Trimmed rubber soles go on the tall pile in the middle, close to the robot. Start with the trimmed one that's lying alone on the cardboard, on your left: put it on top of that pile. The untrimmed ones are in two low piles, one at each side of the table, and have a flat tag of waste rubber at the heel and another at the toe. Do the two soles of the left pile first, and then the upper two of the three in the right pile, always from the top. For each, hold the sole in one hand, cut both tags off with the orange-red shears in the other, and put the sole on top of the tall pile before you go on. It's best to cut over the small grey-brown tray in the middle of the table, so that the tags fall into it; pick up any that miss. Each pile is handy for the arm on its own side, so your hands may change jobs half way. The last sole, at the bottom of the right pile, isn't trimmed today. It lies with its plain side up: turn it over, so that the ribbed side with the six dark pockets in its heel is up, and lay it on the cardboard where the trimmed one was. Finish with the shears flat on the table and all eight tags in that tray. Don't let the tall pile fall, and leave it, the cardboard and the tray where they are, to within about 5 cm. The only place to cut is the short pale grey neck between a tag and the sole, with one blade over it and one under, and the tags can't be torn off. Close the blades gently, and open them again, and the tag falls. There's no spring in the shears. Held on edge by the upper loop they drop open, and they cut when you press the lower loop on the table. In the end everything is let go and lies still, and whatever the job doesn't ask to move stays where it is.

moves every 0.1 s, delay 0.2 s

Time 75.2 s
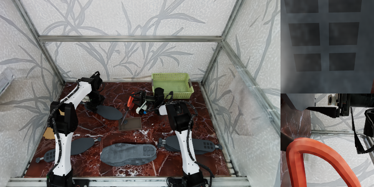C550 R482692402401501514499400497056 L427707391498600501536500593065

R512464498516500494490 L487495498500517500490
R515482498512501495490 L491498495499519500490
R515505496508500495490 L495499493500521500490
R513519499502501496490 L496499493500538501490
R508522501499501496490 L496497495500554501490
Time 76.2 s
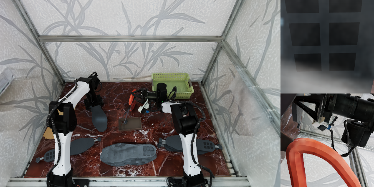C550 R485681397401503510495403476056 L425707390500600499597500525065

R506513506497503498490 L497491501503581500490
R503509504498502499490 L497491501503581500490
R499507501 L497491501503581500490
R498506501 L497491501503581500490
R498506501 L497491501503581500490
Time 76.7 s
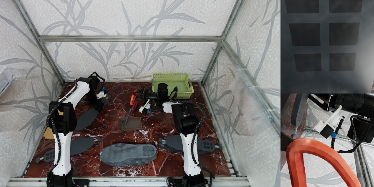C550 R487684399401505513492403478056 L424707389501600498576498435065

R498506500 L503491496503566500490
R498506500 L509491491503552500490
R498505500 L514491486503540500490
R498505500 L519487486505534499490
R499503501 L516483493507524499490
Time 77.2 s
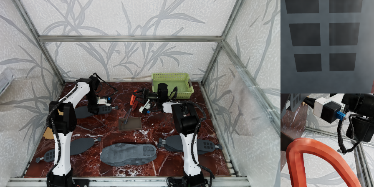C550 R487684399401505513492403479056 L424709387501600494515494401065

L515483496507521499490
R500497501 L512485496506518499490
R500495501 L511488494505517499490
R500494500 L509488495505513499490
R500494499 L509487496506511499490
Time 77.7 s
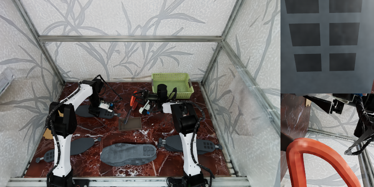C550 R486687399401506514491402480056 L430708382501600494484494402065

R500494499 L508486497506510499490
R500494499 L509486496505511499490
R499494499 L510486497505511499490
R500494499 L510487496505511499490
R500494499 L507488496505509499490
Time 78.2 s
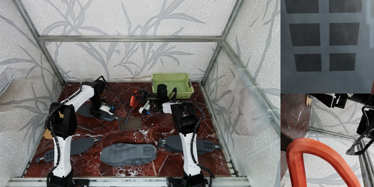C550 R486687399401506514491402480056 L433708381501600494473495404065

R500495499 L505488497505506499490
R500495499 L503487500505504499490
R500495499 L502487501505503499490
R500495499 L502487501505502499490
R500495499 L502487501505502499490
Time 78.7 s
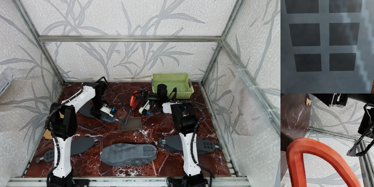C550 R486687399401506514491402480056 L434708379501600494465494406065

R500495499 L502489501504501499490
R500495499 L502493501503501500490
R500495499
R500495499 L500503499
R500495499 L499502499
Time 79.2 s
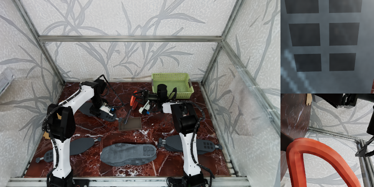C550 R486687399401506514491402480056 L435704380502600499464499407065

R500495499 L499501500
R500496499
R500496499
R500496499
R500497499
R499497499
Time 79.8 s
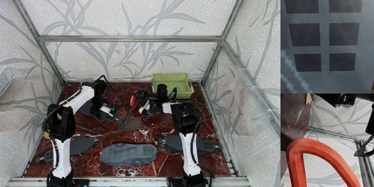C550 R486686399401506514491402480056 L435705379501600498464499407065

hold
hold
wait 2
L514500503
L529500504
L539500509
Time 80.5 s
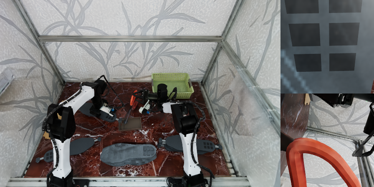C550 R486685399401505514492403479056 L435705379501600498464499407065

L538505511
L523512507496497500490
R500504501497500501490 L513513505495496500490
R501507503495500501490 L509512504495496500490
R501512505491500503490 L507512505495497500490
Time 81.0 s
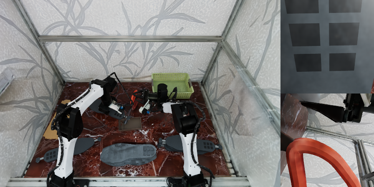C550 R487685399401505514492403479056 L449702384502600503461503408065

R502516507488500504490 L504514502495497500490
R503520509488500504490 L502515497495498500490
R504526509487501504490 L502514496495499500490
R504527509487502503490 L501514497496499501490
R503526509488502502490 L501514498496499501490
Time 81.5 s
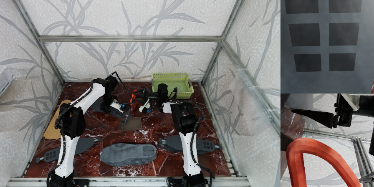C550 R487684400401502512497401486056 L450702386502600502463503407065

R503525508490502501490 L501515499496499501490
R503524508492503500490 L501515499497499501490
R503524508493503500490 L501515500497499501490
R503524509493504500490 L500513500
R503524509493505500490 L499512501
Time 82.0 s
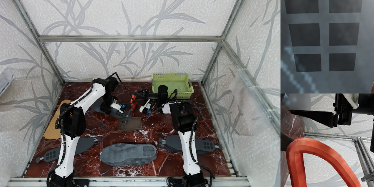C550 R487686400400499509500400491056 L450703385502600499463500407065

R503523510492505499490 L499509502
R503523511492505499490 L499508503
R503523511492505499490 L499507503
R503524511492505499490 L499506503
R503522510493505499490 L499504503
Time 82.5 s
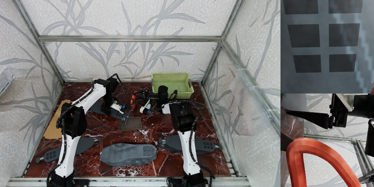C550 R487686399400499508500400490056 L450705384503600497463498407065

R503516508495505499490 L500500503
R503512506496504499490 L500497502
R503512506496504499490 L500497502
R503512506496504499490 L500497502
R503512506496504499490 L500497501
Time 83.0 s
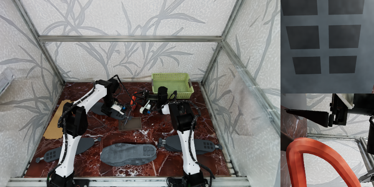C550 R487689400400499509500400494056 L450708384501600496463497407065

R502512505496504499490 L500497501
R502512505497503499490 L500498501
R502512505497503499490 L501498501
R502512504497503499490 L501498501
R501508500 L499496499
R500499496503498500490 L500496495498500498490
